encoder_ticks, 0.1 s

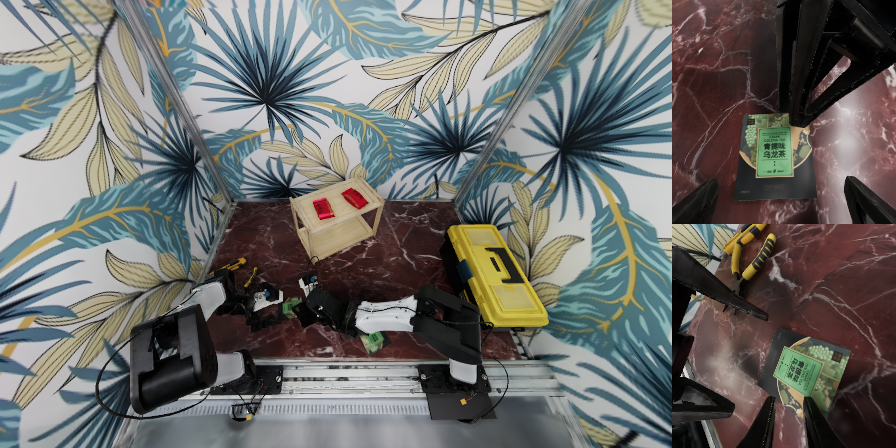R joints 68 115 61 17 0 45, 193 173 48, 30 73 -62, 49 -67 -56, 20. L joints 20 82 33 -50 47 104, 193 243 52, 14 -72 -68, -99 -16 -3, 93. Camera -37 59 797, 62 -2 -78, -1 -100 2
2823,3358,2738,2238,2052,2558,20,2280,2977,2429,1481,2580,3236,93

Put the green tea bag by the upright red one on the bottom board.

2818,3394,2749,2240,2044,2553,18,2249,2984,2361,1651,2585,3177,93
